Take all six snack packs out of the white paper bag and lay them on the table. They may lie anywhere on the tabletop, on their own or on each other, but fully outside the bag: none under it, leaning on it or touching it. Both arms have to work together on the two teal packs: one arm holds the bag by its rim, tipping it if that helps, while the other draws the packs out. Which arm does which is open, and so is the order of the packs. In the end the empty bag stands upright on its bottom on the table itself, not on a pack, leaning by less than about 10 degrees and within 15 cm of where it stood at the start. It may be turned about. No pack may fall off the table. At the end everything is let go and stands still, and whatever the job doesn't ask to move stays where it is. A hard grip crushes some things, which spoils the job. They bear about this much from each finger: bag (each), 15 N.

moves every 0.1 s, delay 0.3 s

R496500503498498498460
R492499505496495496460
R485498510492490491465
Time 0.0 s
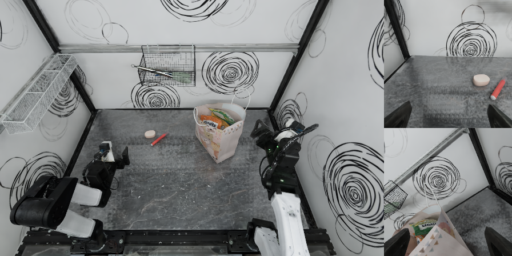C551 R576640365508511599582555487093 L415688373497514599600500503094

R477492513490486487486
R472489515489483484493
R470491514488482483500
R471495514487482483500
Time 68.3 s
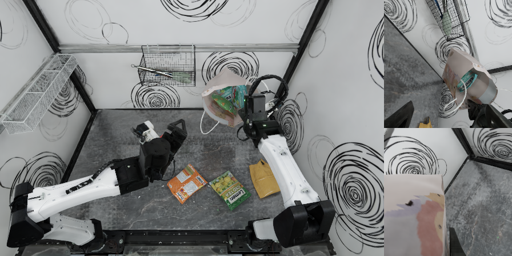C551 R564641386526551582559559445004 L494630355530516594538408504088

R503436518532506488500 L531480492496498485500
R502432517533506487500 L533482497496499486500
R500429516534506486500 L534482502495499486500
R501432512532506491500 L525490503496499490500
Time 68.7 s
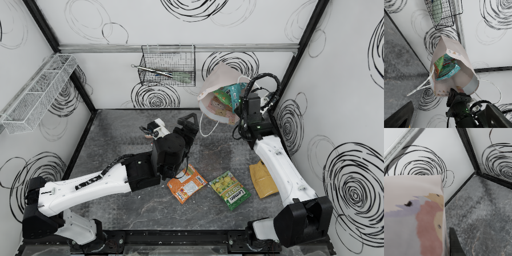C551 R563637390532538587571552452004 L506621353533513593521402506088

R501431510533505491500 L520500511497499494500
R502431507533505491500 L516507516497499497500
R502433505532505493500 L516506519498499498500
R503438500529504498500 L513507520
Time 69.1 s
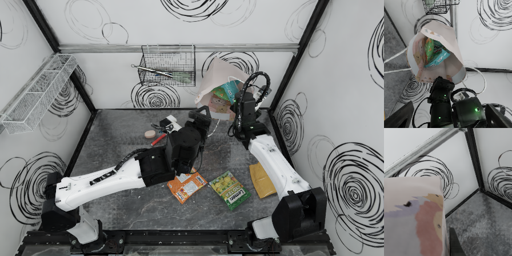C551 R562632396535524590581541457004 L515616354535511593507401509088

R503443496527503503500 L508507519
R505446492525504507500 L506505517
R505448492525504509500 L506503515
R505450491524504510500 L506503513
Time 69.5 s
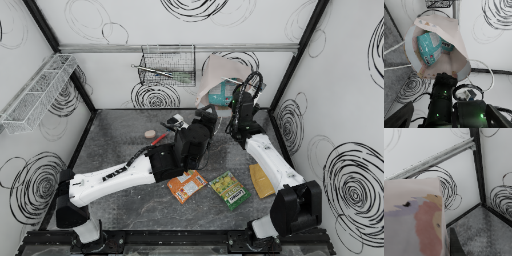C551 R561628399537513592586532461004 L520618359535512593506401511088

R504451492524503510500 L506502512
R504453492523502510500 L506503512
R503457493521501509500 L505502512
R502461493518501508500 L504503511
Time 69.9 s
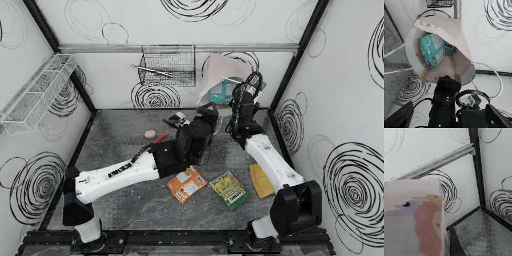C551 R562626399539510592586533460004 L521619362535512593506401511088

R501466493516500506500 L503502509
R501473495513500504500 L503501506
R500480498509499503500 L502500505
R499488500506499501500 L502500504
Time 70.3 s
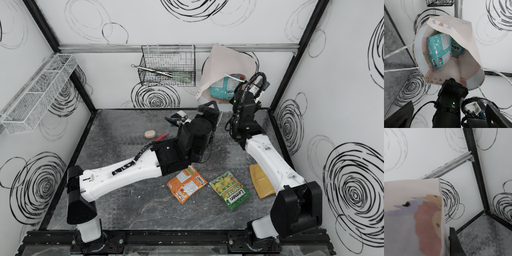C551 R562621398540503592583542462004 L522620364535512593505401511088

R499496501 L502500504
R499500502 L502500505
R499503502 L501501504
R499504502 L500502503
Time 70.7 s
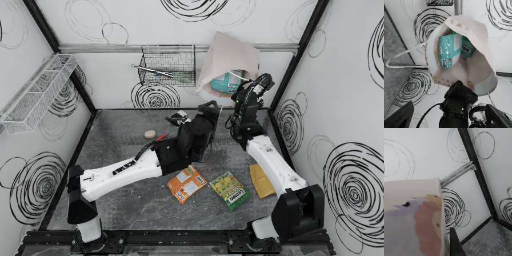C551 R563615397540495591581548467004 L522620364535512593505401511088

R499505502 L500502501
R499504502
R499504502
R499504502
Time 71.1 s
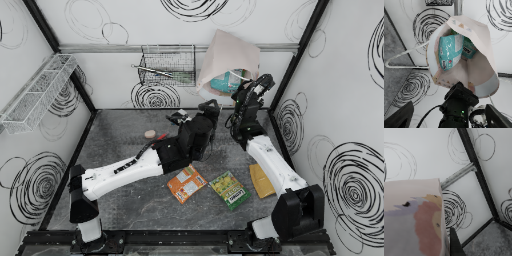C551 R563614397540494591581548467004 L522620365535512593505401511088

R500505502
R500505502
R500505502
R499504501
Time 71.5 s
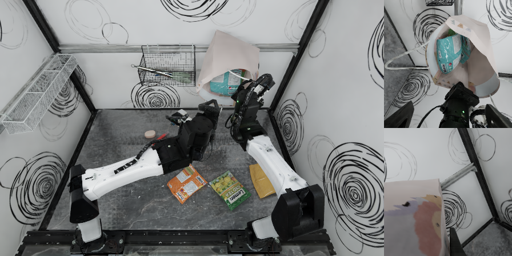C551 R562614397540494591582547467004 L522620365535512593505401511088

R499505501
R499505501
R500504501
R500503501
R500502501
R500502501
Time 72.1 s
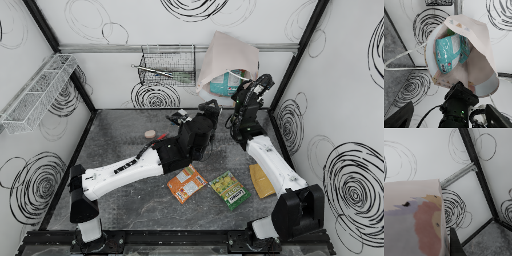C551 R562615397540495592582547467004 L522620365535512593505401511088

R500502501
hold
hold
hold
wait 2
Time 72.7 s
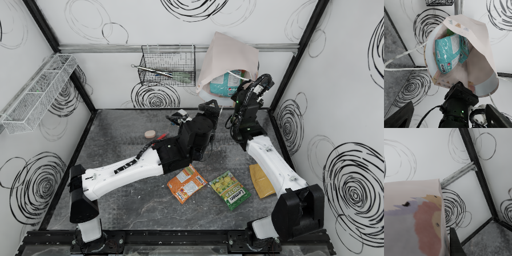C551 R562615397540495592582547467005 L522620365535512593505401511088

R499500497501500502500 L501501511
R499500493503499504500 L502502523
R498501487505498507500 L505506536
R497499481508497511500 L507510543
R498490479511497511500 L508509533
R498476479517498509500 L511510530
R498468480521498506500 L514508529
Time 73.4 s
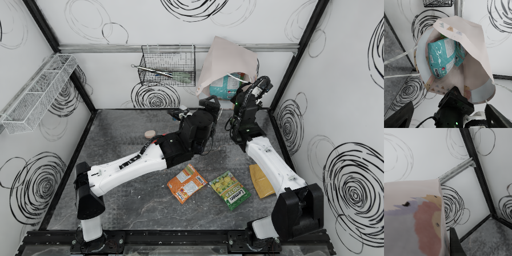C551 R562622396539499592581547465005 L523621375533512594505401511088

R498464478525499503500 L510503522
R498463476528499501500 L505504513
R498462475528499499500 L501503503
R499460474528500499500 L501498499
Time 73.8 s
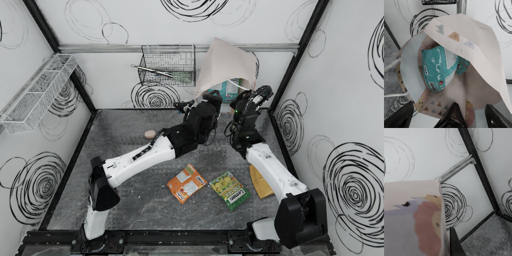C551 R561621393537492592580553472005 L527624385534512593505401511088

R498459474527500499500 L500498499
R498461474526499499500 L500498499
R498468479521499500500 L500498499
R499476484515499500500 L499498500
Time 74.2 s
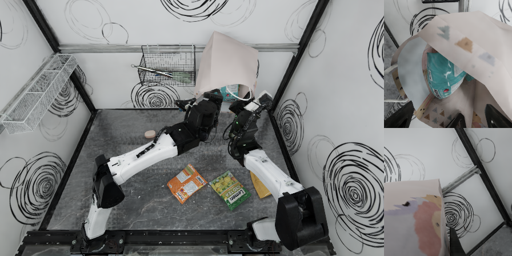C551 R560618389537475590582554482005 L527626386534513593506401512088

R497483490509498500500 L499498500
R496490494505498499500 L499498500
R497498500498498500500 L499498500
R497503505493499500500 L499496500
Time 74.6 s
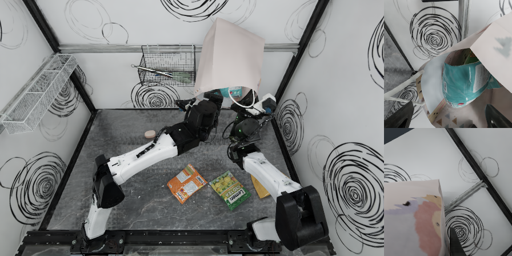C551 R561611385537461584581557490005 L527626386535513593506401512088

R498509511485498501500 L499495500
R499512515481499502500 L499495500
R501514515479499503500 L499495500
R502514511483500502500 L499495500
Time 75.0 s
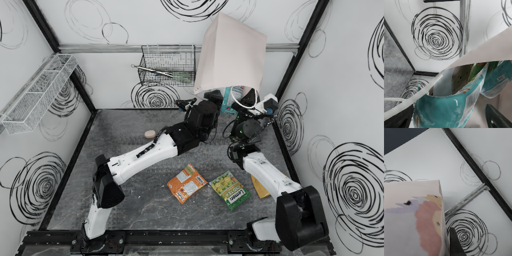C551 R560610385537461584581558491004 L527626386535514593507401512088

R503515509484500502500 L499495500
R503515508484501502500 L499496500
R504513508484501502500 L499496500
R504511507484501502500 L499497500
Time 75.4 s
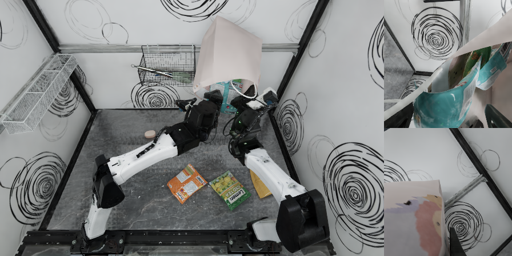C551 R560611389537473589579559485004 L527626386535514593507401512088

R504512507485501502500 L499498500
R503512505487501501500
R502511504490501501500
R502510503493501500500
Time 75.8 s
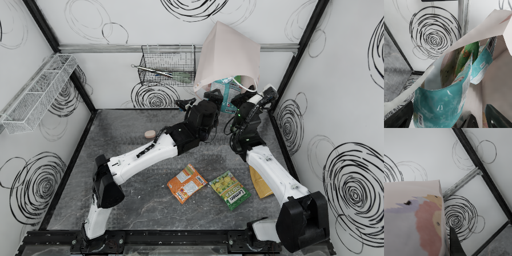C551 R561613391537484591578559478004 L527625386535512593505401511088

R502507502495501500500
R502504501496501500500
R502504501497501500500
R502502501
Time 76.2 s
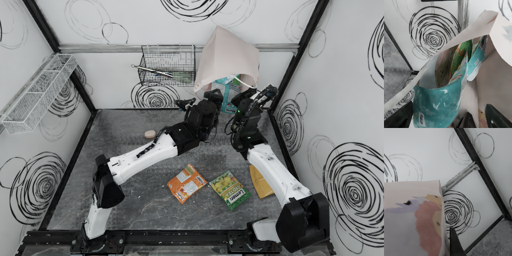C551 R561615391537489592578558475004 L527625386535512593505401511088

hold
hold
hold
R501498499
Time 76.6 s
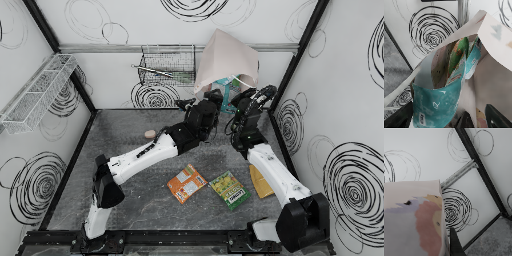C551 R561616392537492592578557473004 L527625386535512593505401511088

R500498499
hold
R500498500
R501498500
R501498500
R500498500
R500498500
R500498500
R501498499
R501497499
R501498499
R500498499
R500498499
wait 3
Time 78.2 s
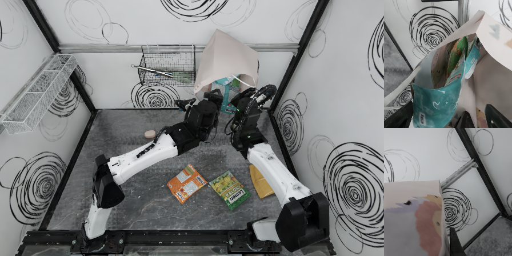C551 R561616392538492592578557473004 L527625386535513593506401511088

hold
L501502503
L503504508
L505502509504500498466
L507501509507501497466
L511499509513501495481
R499503501 L513500509517501495500
R498503501 L512497509518501494500
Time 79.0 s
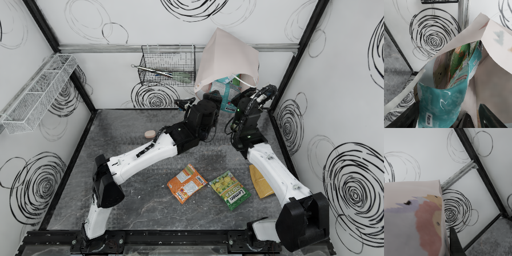C551 R561615392539491592577558473004 L527624387534511593504401510055

R498503501 L512493509519501493500
R498503501 L514494509520501492500
R498503501 L515500510520500493500
R498502501 L514509508514500497500
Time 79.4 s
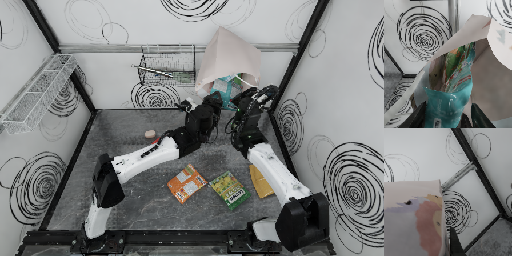C551 R562615392539491591577558473004 L528622388535496594499400496054

R498501500 L513514506509501500500
L511515504505502502500
L510515503503502502500
L511518503502502503500
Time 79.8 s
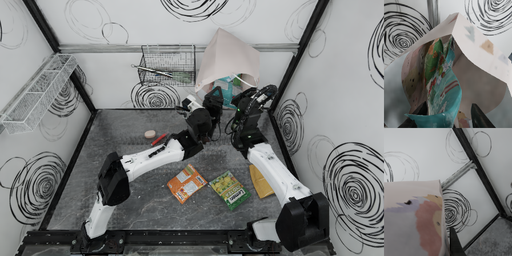C551 R562616392539492592577557473004 L529619390532480593492402482054

L512520504501503504500
L511520504500502504500
L510518503499502504500
L507512501499502503500
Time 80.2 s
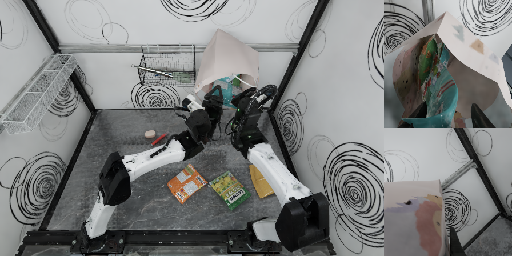C551 R561616392538492592578557473004 L530618390531476592490403478054

L504504499
L501499498
L500498498
L500498499
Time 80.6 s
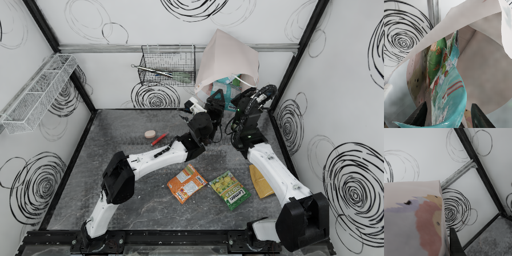C551 R561616392538492592578557473004 L532623391534478592494402479054

L500497499
L499497499
L499497499
L499497499
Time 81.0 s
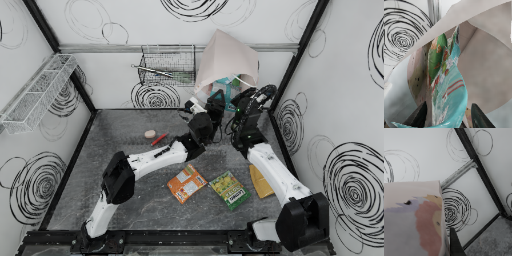C551 R561616392538492592578557473004 L532624391535479591494402479054

L499497499
L499497499
L499498499
L499497499
L499497499
L499497499
L499497499
L499497499
L499497499
R500497497503500499500 L498496498503500498500
R499495495505500498500 L498495497506500497500
R498492490511501497500 L497493495511501495500
R497492487514502495500 L498491492515502494500
R497494486515502494500 L499491491517502494500
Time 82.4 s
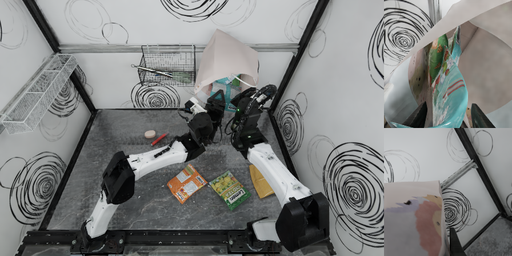C551 R561615392538490592578557474004 L532623391534477591493403478054

R498494487514503494500 L499491492517502494500
R500494488512503495500 L500495494516501495500
R501496492508503496500 L502504497511501497500
R501499494507502496500 L502509499509500499500
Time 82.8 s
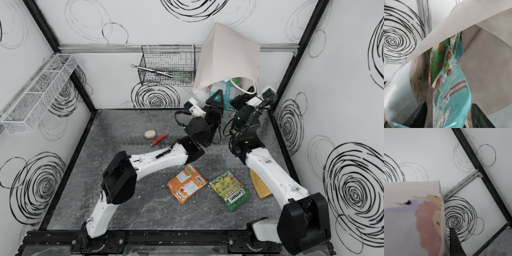C551 R560612388538475589580557482004 L531619388534464587486407466054

R499504495505502495500 L502510500509501499500
R498508496504502495500 L502510500510501499500
R496510498503502494500 L503511500510501499500
R496512502501501494500 L503512502508500501500
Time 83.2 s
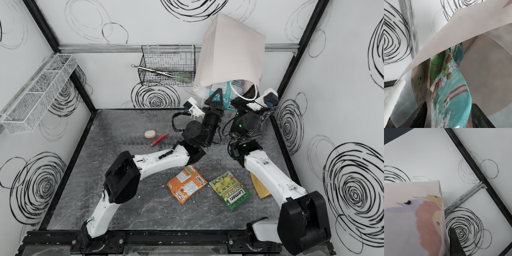C551 R560606384539463584581558488004 L530616386533453582481412457054

R496517506498501495500 L502512503505499501500
R495520510495500495500 L502513505502499502500
R494523512493499495500 L502514506501499503500
R493525514491499495500 L503516507500499503500
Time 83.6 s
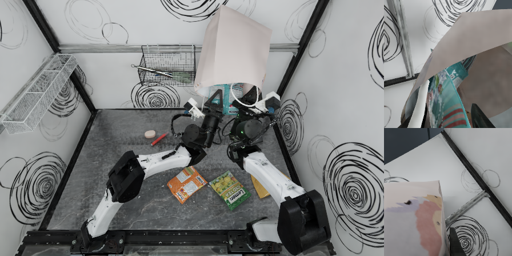C551 R561603380541455579581558491004 L531615385533446578478416451054

R493526515491499495500 L503517507500498504500
R493525515491499495500 L503516507500498503500
R494520513492499495500 L502512506500499503500
R495512508494499496500 L500504503
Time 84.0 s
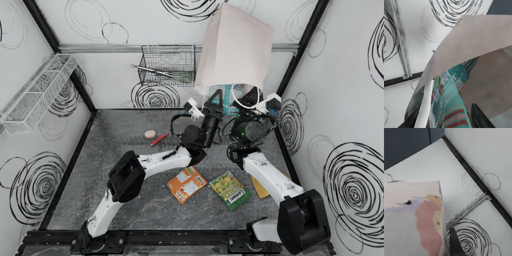C551 R561603380541454579581558492004 L531616385533445577477416450054

R497503503497499498500 L499498500
R498500501 L499495499
R498498500 L499495499
R498498500 L499495499
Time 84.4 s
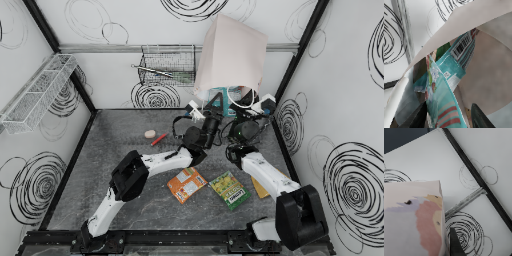C551 R560609383540459582583554487004 L531620386533447578481415450054

R499498499 L499496499
R499498499 L499496499
R499498499 L499496499
R499498499 L499496498
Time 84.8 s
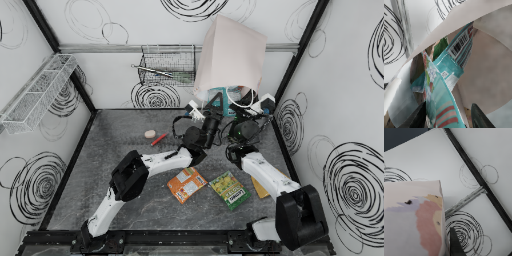C551 R559609383539459583584553487004 L531620387534447578481416450054

R500497499 L499496498
R500497499 L499496498
R500498499 L499496498
R500498499 L499496499
R500497499 L499496498
R500497499 L499497499
R500498499 L499497499
R500497499 L499497499
R500498499 L499497499
R500500501498500501500 L499498501497500500500
R501502504495500502500 L499499502494500501500
R502506509489500503500 L499500505488500502495
R504508512485500505500 L499501507483499503495
R505512515482501506500 L499502509480499504494
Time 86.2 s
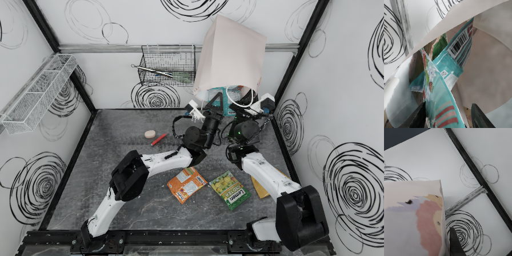C551 R559610384538461584584553486004 L532620387534447578481415451054

R507517516480501506500 L499504509478499504494
R508522517478502506500 L500507510477499504494
R509524516477503506500 L501507510476499504494
R509522515478503506500 L500505509478498504494
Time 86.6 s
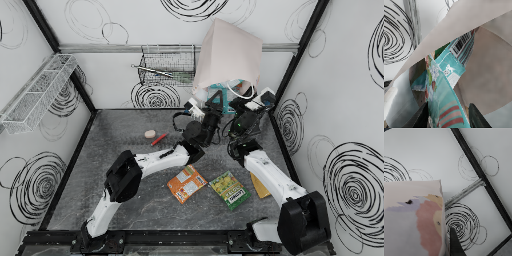C551 R559610387537474589582553481004 L531621389536461585485408464047

R508522514480503505500 L498504508480498504494
R507521514483503505500 L496505506483497503494
R505520511488503504500 L495504504487497502507
R505517510489504503500 L494503504489496502500
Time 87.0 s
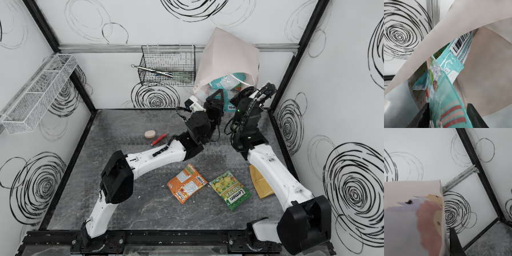C551 R561613391538494592580552471004 L532622392539481590489402484043

R507514510490504503500 L494499503490496501500
R508510510490505503500 L495495503490497501500
R509510510490505503500 L495495504490497500500
R509511508492505502500 L496497503493497500500
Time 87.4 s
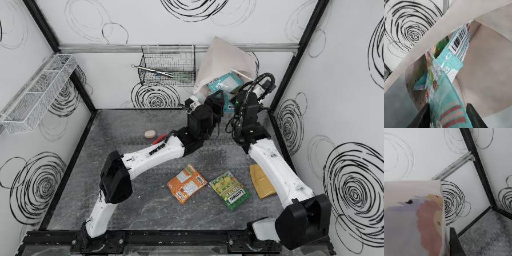C551 R560618393537507593579550465004 L532625393539494592494400496043

R509513507494506500500 L499501503496497499500
R510515505496507499500 L501503502498497498500
R510512505497507499500 L502501502499497497500
R511509505498507499500 L501498502500497497500
